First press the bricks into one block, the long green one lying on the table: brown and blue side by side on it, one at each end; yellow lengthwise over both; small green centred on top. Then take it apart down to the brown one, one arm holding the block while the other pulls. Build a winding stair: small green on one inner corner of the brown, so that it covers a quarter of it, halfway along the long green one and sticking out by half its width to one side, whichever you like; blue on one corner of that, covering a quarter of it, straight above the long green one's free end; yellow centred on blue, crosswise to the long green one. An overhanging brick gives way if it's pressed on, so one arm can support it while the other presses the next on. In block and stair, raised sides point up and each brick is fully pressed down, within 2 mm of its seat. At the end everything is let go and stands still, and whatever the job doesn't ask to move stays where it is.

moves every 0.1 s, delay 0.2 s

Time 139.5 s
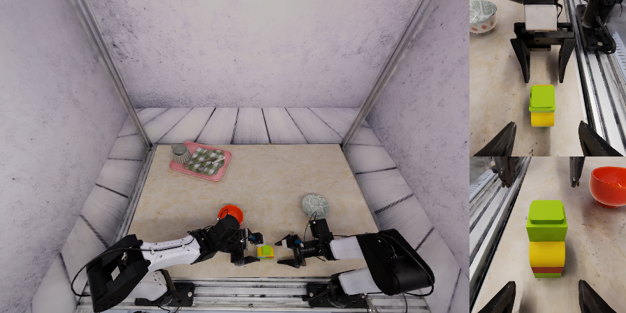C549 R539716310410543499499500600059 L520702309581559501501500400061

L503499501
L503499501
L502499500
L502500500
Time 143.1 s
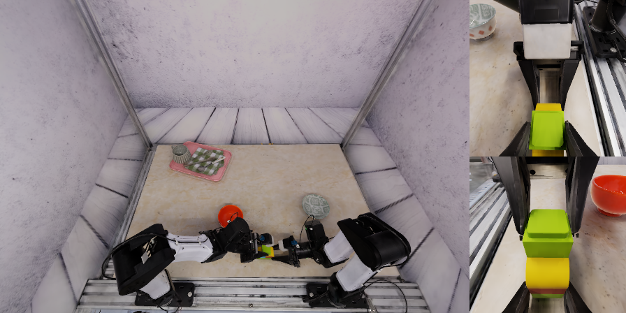C549 R534717310407536499499501600031 L528706311582557503502502400031

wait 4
L499500498493501500490
R500501501 L499500497487501500490
L499499495481502500490
L499499494478502500490
L499498494475502500490
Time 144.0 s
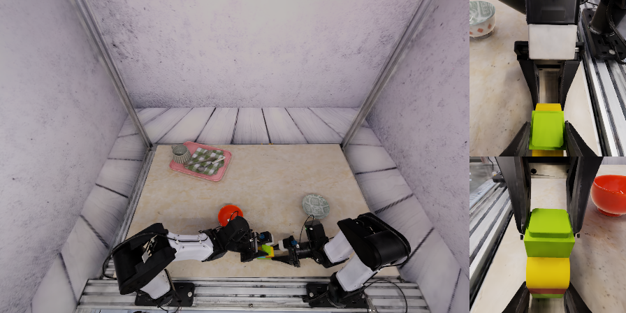C549 R534717310407536499499501600031 L528705311582557499502495400031

L499497493474503500490
L499496493473503500490
L498495493473503499490
L498494493476503499490
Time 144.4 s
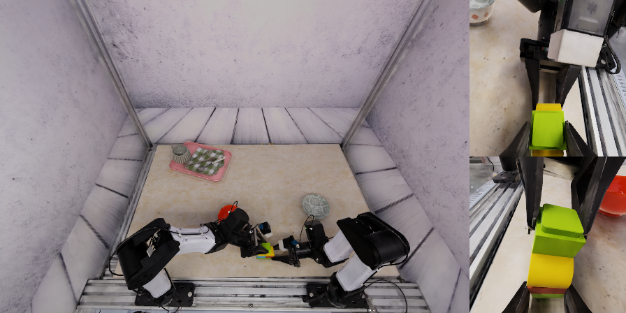C549 R534717310407536499499502600031 L528705313582555488504473404031

L498493494479503499490
L499490494486503499490
L500488493491503498490
L500486494496503498490
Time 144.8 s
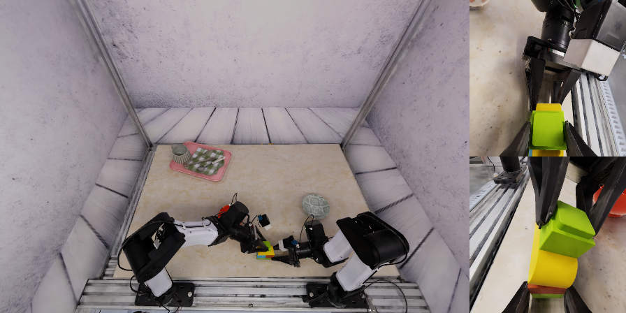C549 R534717309406535498499502600031 L528705314582553479505457410031

L500487493497503497490
L500487493498503497490
L499490493498503497490
L499491494500503498490
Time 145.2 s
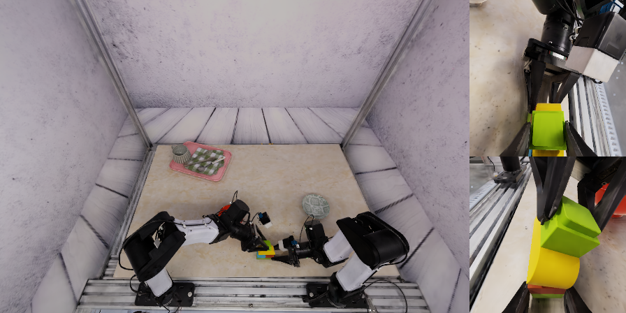C549 R534717310407536499499501600031 L528704314582552477505454412031

L499491495500503498490
L498491496500503498490
L499492497501502498490
L499493498502502498490
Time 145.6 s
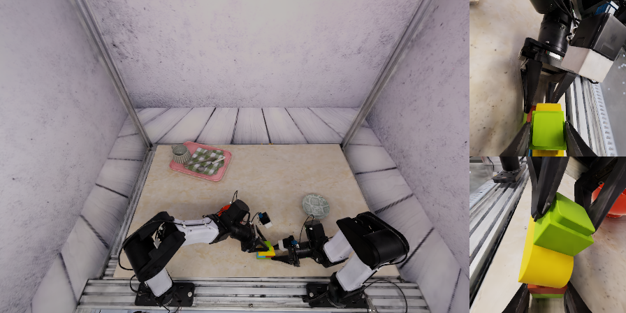C549 R534717310407536499499501600031 L528703313582552476504452412031

L499497499
hold
hold
hold
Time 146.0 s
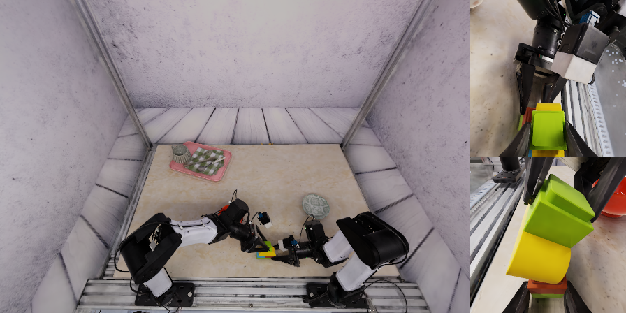C549 R534717310407536499499501600031 L528701313583550475502453412031

hold
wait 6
L490498497501503502490
L480496494502507503490
L478495511509513502490
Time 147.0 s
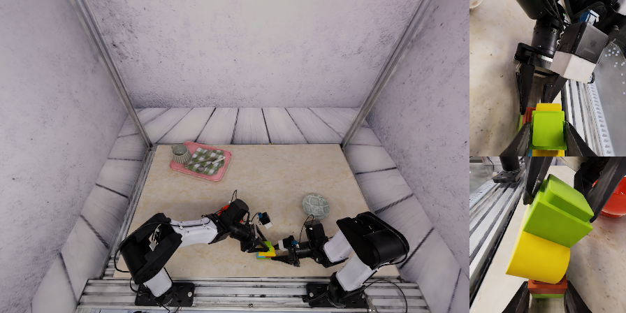C549 R534717310407536499499501600031 L528701313582551475501454411031

L481496528516519499490
L502502546523524497490
L518514550525528497490
L534523539524529496490
